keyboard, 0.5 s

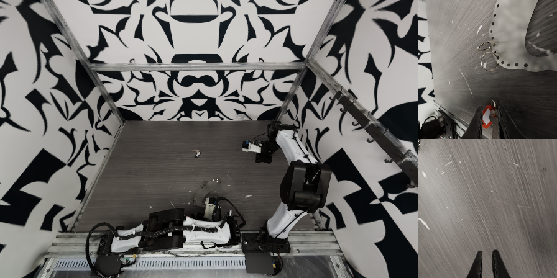R 262 680 407, -20 98 6, 34 1 94, 13. L -65 775 158, -60 62 51, 64 75 -15, 20. Camera 802, 1 78 63, 100 -1 0

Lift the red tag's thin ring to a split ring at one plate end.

L> a1 f4 w2 q1
